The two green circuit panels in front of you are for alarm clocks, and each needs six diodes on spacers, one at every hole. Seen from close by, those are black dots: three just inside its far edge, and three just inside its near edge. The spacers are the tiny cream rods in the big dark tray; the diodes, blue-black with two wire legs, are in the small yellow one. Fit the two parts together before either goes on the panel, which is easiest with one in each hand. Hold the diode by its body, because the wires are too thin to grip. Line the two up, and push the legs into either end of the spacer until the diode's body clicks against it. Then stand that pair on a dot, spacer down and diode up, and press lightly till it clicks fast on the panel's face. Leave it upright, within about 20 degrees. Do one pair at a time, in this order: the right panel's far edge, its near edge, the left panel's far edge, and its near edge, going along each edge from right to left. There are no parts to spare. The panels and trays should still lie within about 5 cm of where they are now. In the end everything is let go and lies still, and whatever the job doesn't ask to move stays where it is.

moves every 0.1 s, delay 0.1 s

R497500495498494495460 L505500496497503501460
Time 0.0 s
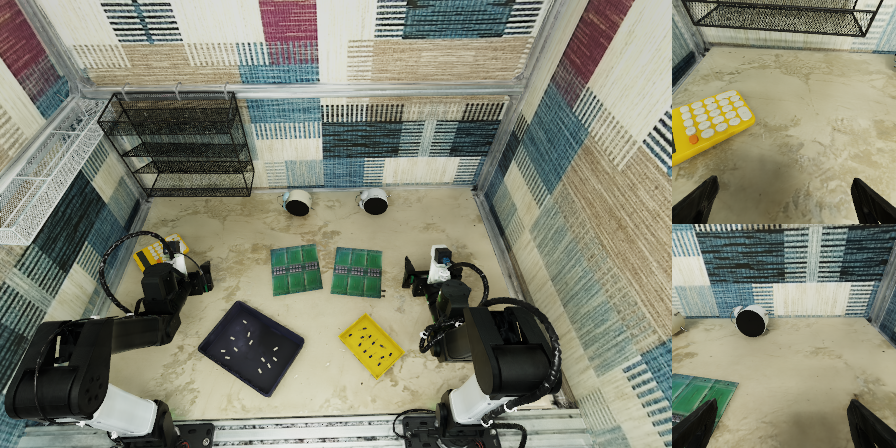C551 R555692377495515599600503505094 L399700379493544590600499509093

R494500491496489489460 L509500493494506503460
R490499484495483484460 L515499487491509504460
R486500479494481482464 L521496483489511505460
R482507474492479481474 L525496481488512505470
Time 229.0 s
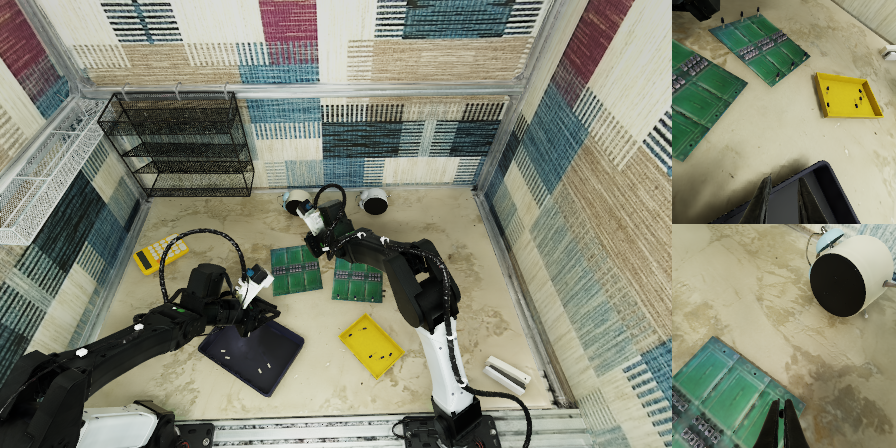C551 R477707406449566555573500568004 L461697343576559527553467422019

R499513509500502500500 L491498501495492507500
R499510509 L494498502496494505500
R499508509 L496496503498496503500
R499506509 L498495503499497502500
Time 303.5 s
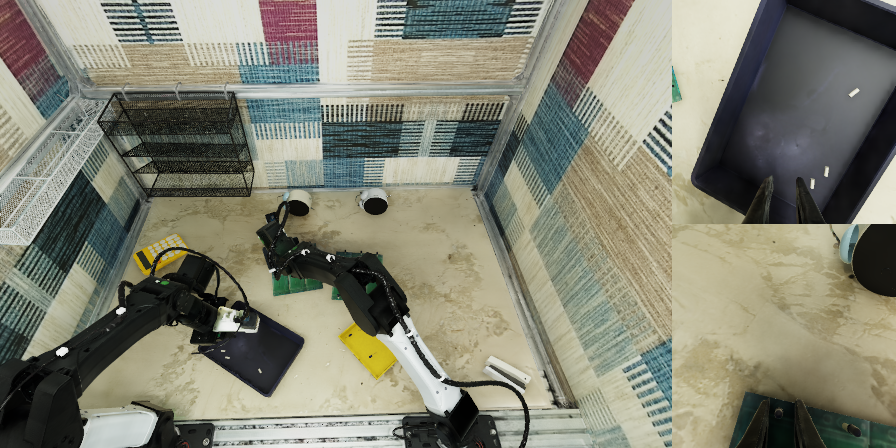C551 R455718404476570568593496537018 L437704333534594507490512401017

R510445481505480498500 L494501495501499504500
R514447476505477497500 L493500495501499504500
R509451484505482500500 L495498496501499503500
R507453483505481500500 L495498497501499503500
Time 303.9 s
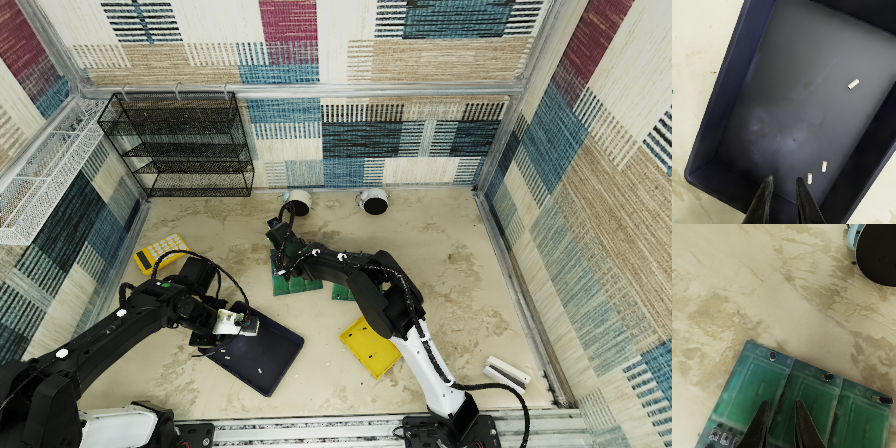C551 R462715396473575561585489551018 L435705332531595508489512401017

R508456479505479499500 L495499496501499504500
R507460481505483500500 L496499496501499503500
R509458480505482500500 L495499496501499503500
R510457479505480500500 L494499496501499503500
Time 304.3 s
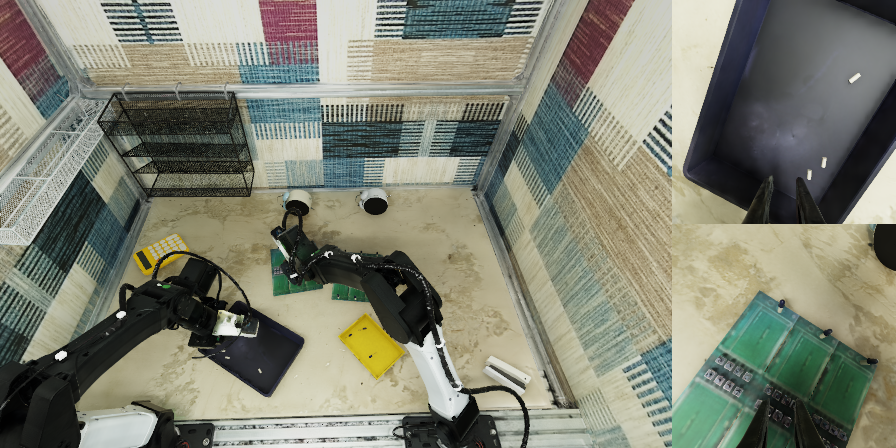C551 R468714387469579554573483566018 L434705332528596509489512401017

R508460482504483501500 L495499497500499503500
R510461480504482500500 L495499496500499503500
R511463477504480498500 L495499496501499504500
R509467479503483499500 L496499496500499503500
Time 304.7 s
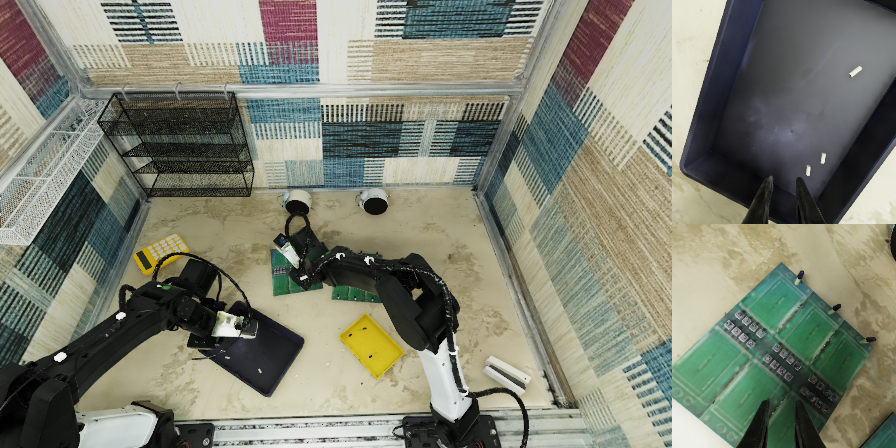C551 R473712380467582547562480576018 L433706332525596509489513401017

R511468477503481498500 L495499496500499503500
R513469475502480498500 L494499496501499503500
R512472478502483499500 L495499496501499503500
R513472477502482498500 L495499496501499503500
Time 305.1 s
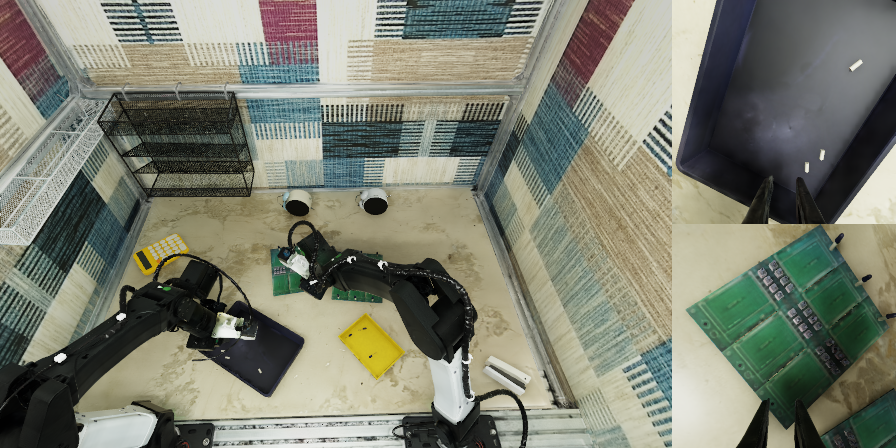C551 R481711370468587538544478587018 L432706331522597510488513402017

R514474474502480498500 L495499496501499504500
R511475477502483499500 L495499497500499503500
R513476475502482498500 L495499496500499503500
R514477473502480497500 L494499496501499503500
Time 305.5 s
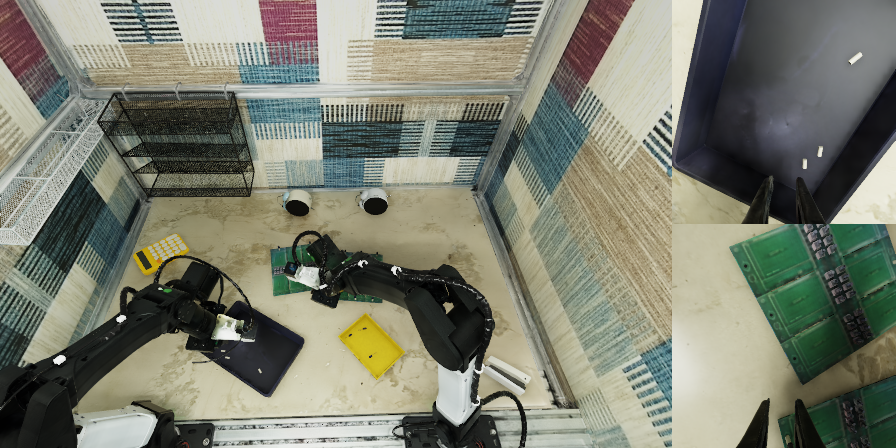C551 R487711363470590531528477593018 L432707331520597510488513402017

R512479477501483499500 L494499496501499503500
R514480475501482498500 L494499496501499504500
R516482473501481497500 L495499496501499504500
R512482476501484498500 L495499496500499503500
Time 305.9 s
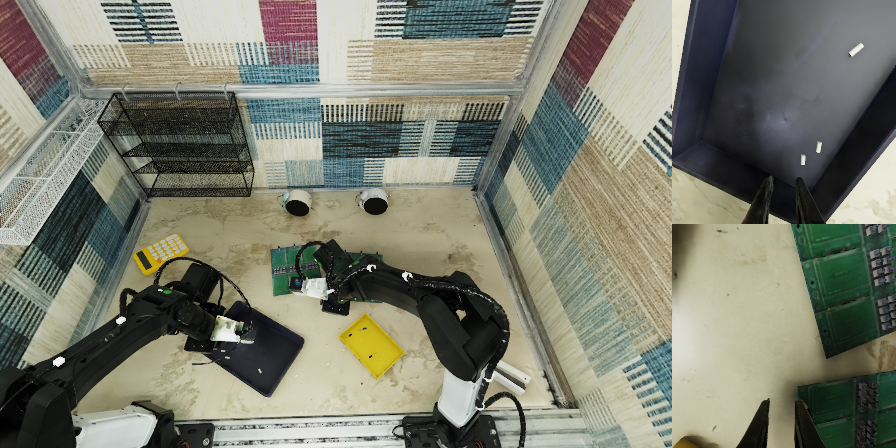C551 R492712356473593525512478597018 L430707331517598511487513402017

R514484474500482498500 L494499496500498503500
R515485472500480497500 L494499496501498503500
R512486475500483498500 L495499496501499503500
R514487473500482497500 L494499496501499503500
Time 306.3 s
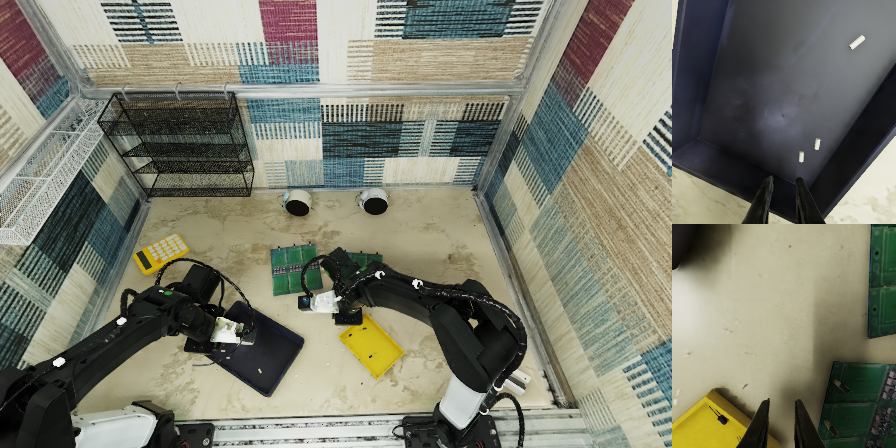C551 R500713346480596517492481598018 L429708330514598511487513402017

R515488471500481496500 L494499497501499504500
R512488475500484498500 L495499497500499503500
R515489472500483496500 L495499496501499503500
R515491472500482496500 L494499496501499504500
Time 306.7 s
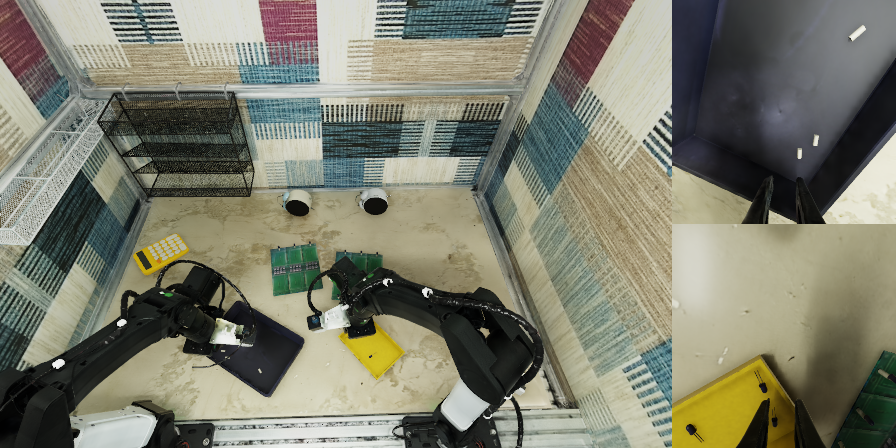C551 R506714339484598511476486596018 L428708330512599512487514402017

R514491475501484496500 L494499496500499503500
R513491478501485497500 L495499497501499503500
R511490482501486497500 L495499497500498503500
R511490482501487498500 L495499496501499503500
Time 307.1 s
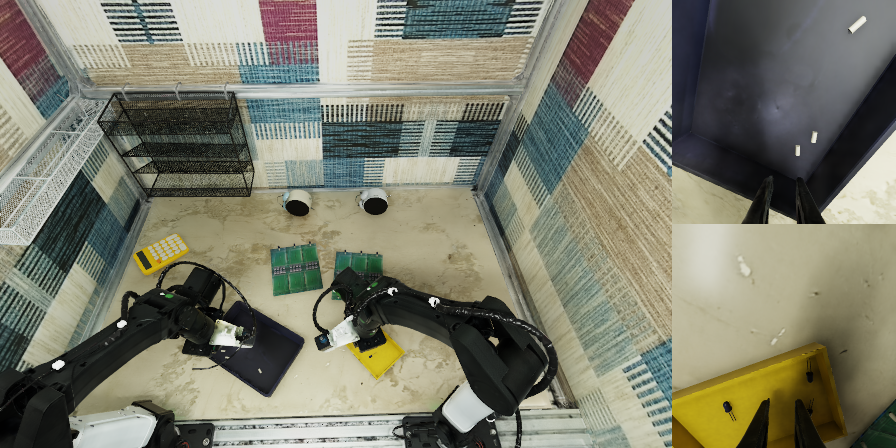C551 R511715332490599507462490592018 L428709329509599512486514402017

R509490484501489498500 L496498497
R507490486501491499500 L496498497
R505490489502492500500 L497498498
R504490491502493501500 L497498497500499502500
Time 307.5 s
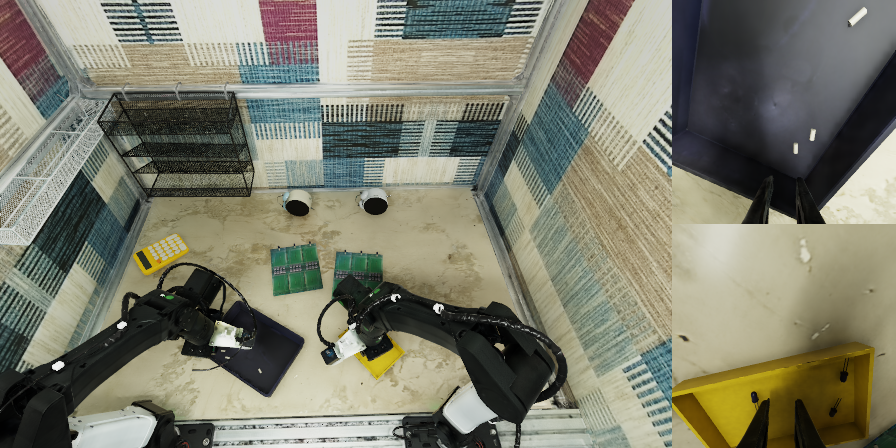C551 R514716327495600505452493588018 L427709329508599513486514402017

R503490492502493501500 L497498497
R502490492501494501500 L497498497
R502490492501494501500 L497499498
R502490493501495501500 L498500499
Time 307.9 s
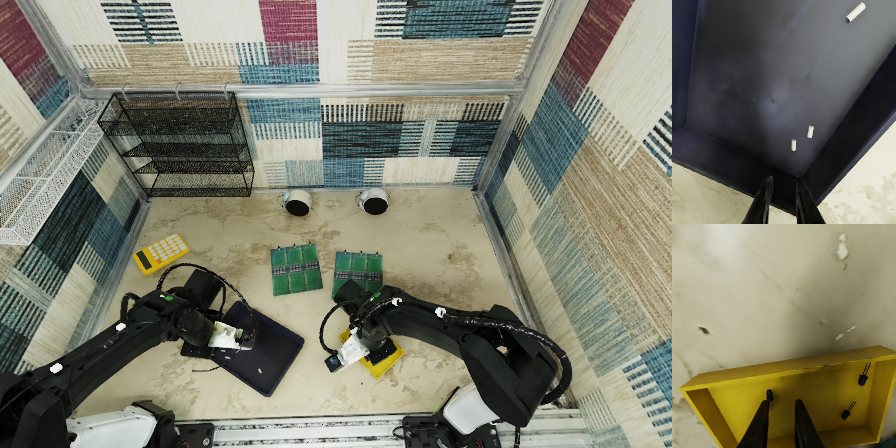C551 R516717325498600504447495585018 L426708329506599513486514402017

R500489495502496502500
R498489497502498503500
R498489498502498504500
R497489498502499504500
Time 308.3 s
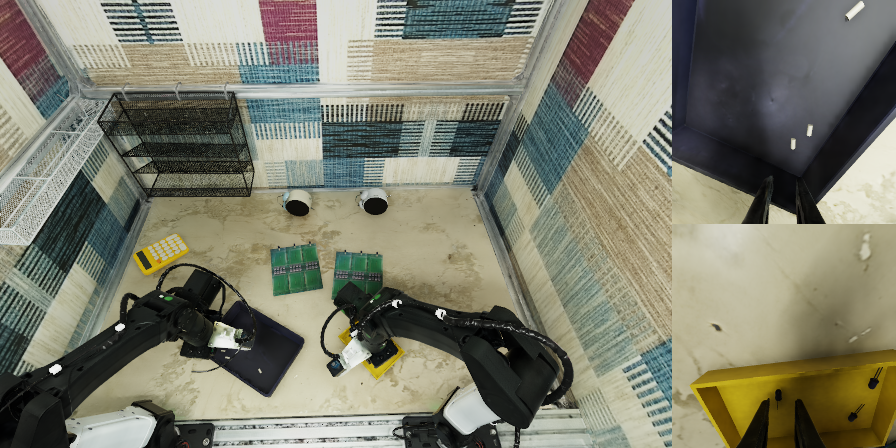C551 R517717324499600504445496583018 L426708328506599513486514402017

R497489498502499504500
R497490499501499503500
R498495498
R498498498
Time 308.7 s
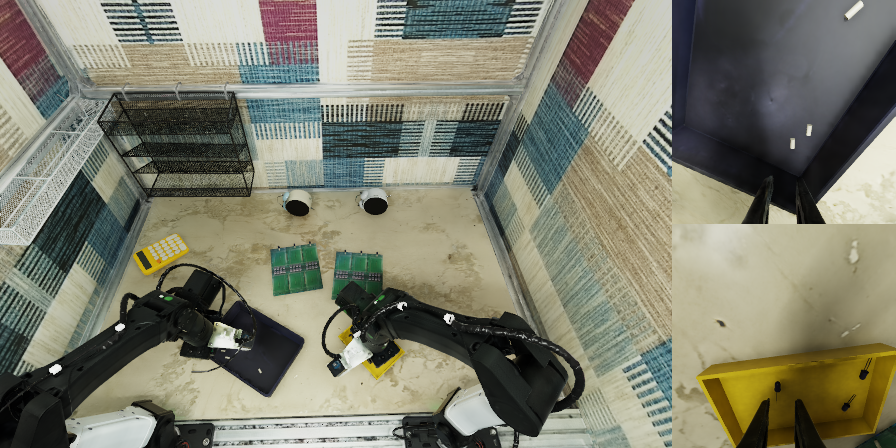C551 R517714323497600506444494582018 L426708328506599513486514402017

R497498500
R497498500
R497498501
R497498501
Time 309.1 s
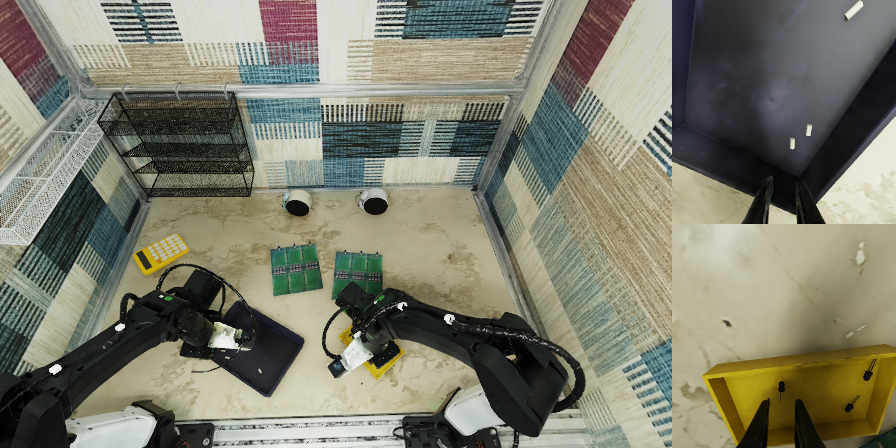C551 R517714323497600505444494582018 L426708328506599513486514402017

R497498502
R498498502
R498498502
hold
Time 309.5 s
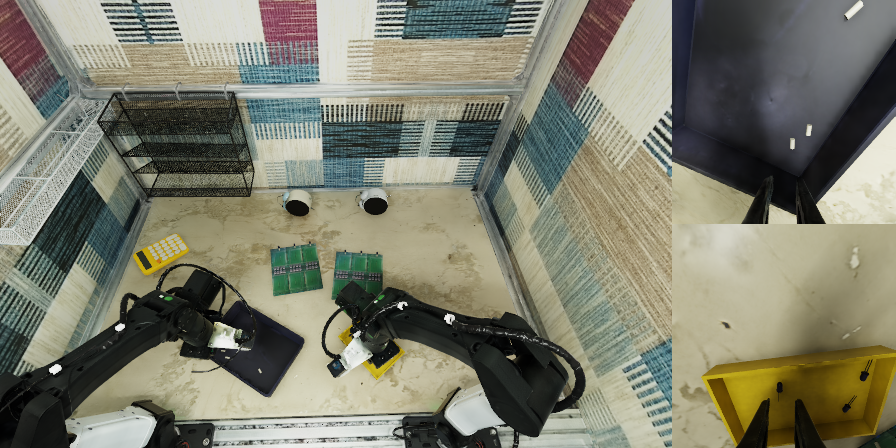C551 R516714323497600505444494582018 L426708328506599513486514402017

hold
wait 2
R501505498498501499500 L498509499497500503500
R502509497497502497500 L497516499494500505500
R503510497496502497500 L497517500494499505500
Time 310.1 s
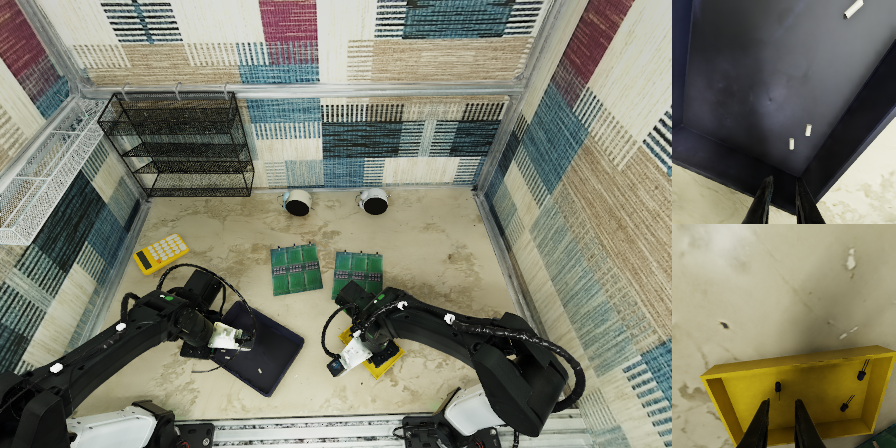C551 R516714323496600505444494582018 L426710328504599509486510401017

R503512497496502496500 L499515502495499504500
R502511498497502497500 L501511504498499502500
R501511498497502497500 L501511505498500501500
R501510499497502498500 L501510505498500501500
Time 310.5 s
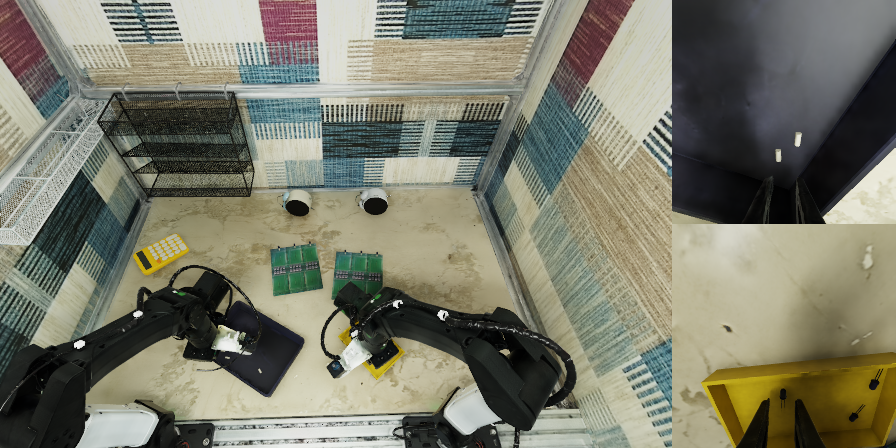C551 R517716322499600502443498582018 L425715327500600503487503401017

R500510500498502498500 L501510504
R500508500 L502507504
R499509501 L502506504499500501500
R499510501499502499500 L502508503
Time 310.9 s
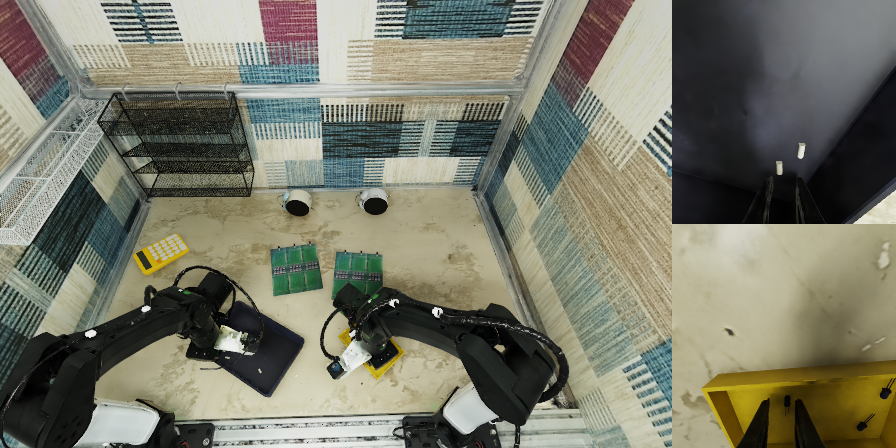C551 R517717322501600500443500582018 L425717327499600501487501401017

R500510501498502498500 L501507503
R501509500498502498500 L500504502
R500507500 L500502501
R500505500 L500502501
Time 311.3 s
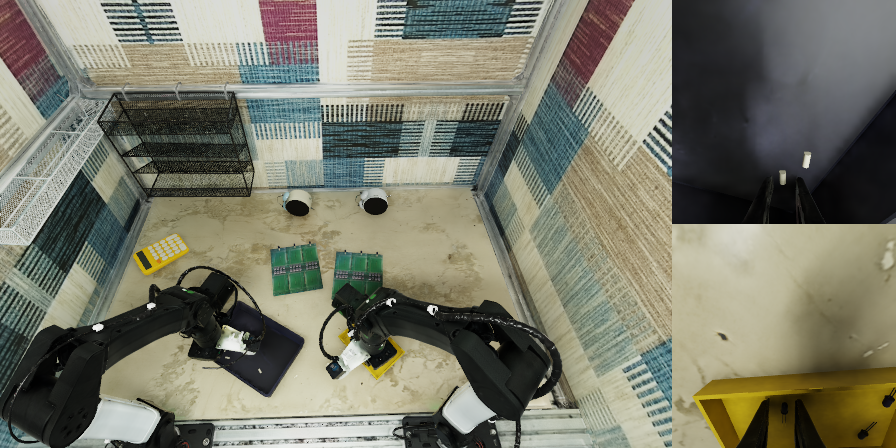C551 R517719322501600499443501582018 L425719328498600500487500401017

R500505500 L500502501
R500505501 L500502501
R500504500
R500502500
hold
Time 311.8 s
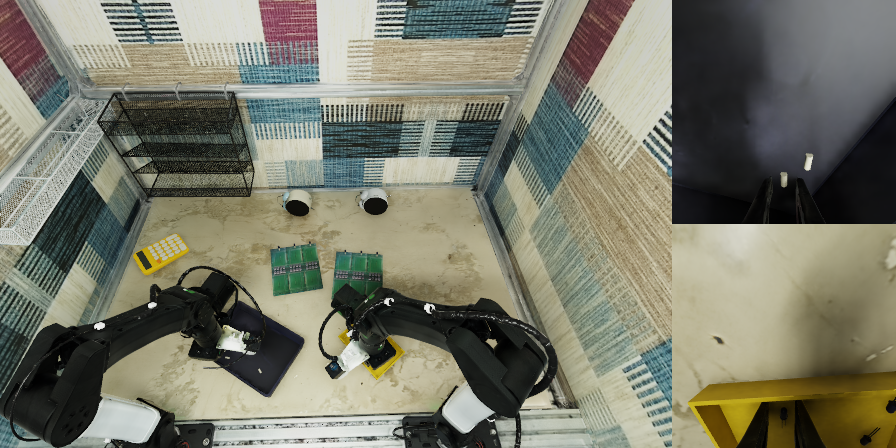C551 R516720322502600499444502583018 L425720328498600500487500401017

hold
hold
R500502499 L501499500
R501503499499500499500 L501499500501500499500
R501503499 L501500500500500499500
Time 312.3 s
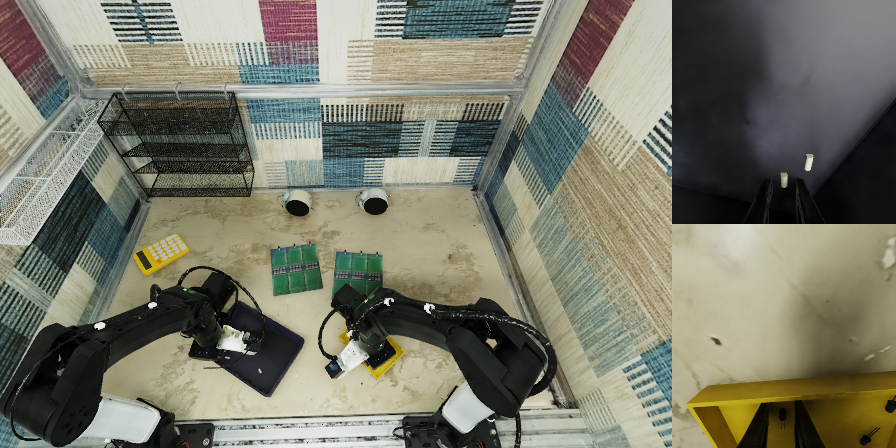C551 R516720323502600499445502583018 L425720328498600500487500401017

R501502499 L500502499499500500500
R501502499499500499495 L500502499499500500495
R501502499499500499495 L500502499499500500495
R502502498499500499493 L500502500499500500494
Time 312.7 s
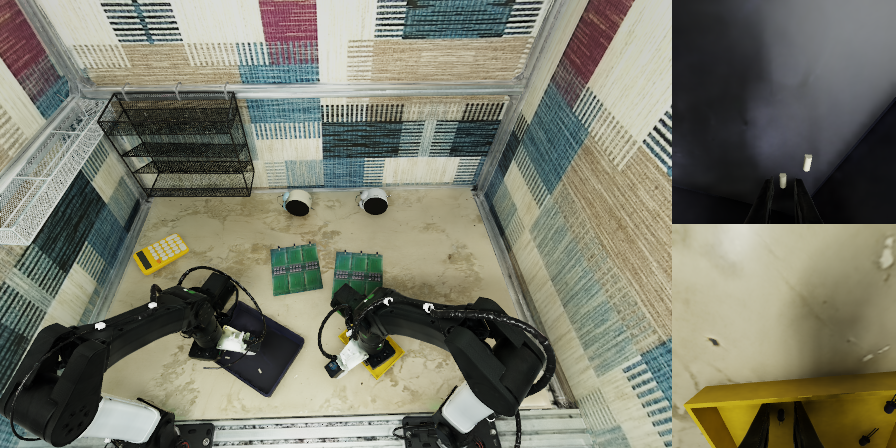C551 R516720323502600499445501584014 L425720328498600499487499401012

R502502497499500499494 L501502501499500499495
R503502497499500499495 L501502501500500500495
R504502495498500498495 L501502500500500500495
R505502495498500498495
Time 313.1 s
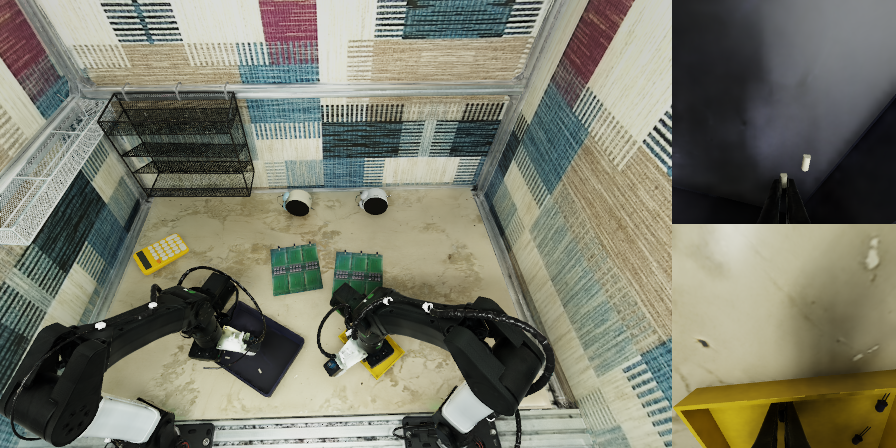C551 R515720324501600501445500584003 L425720328498600499487499401002

R505502494497500498500
R505502494497500498500
R505502494497500498500
R505493494497500500506 L501491500499500497506
R504484494496501502500 L501481501499500495500
R502475494495503510500 L503470501498500488500
R498466501496505518500 L505459502499500480500
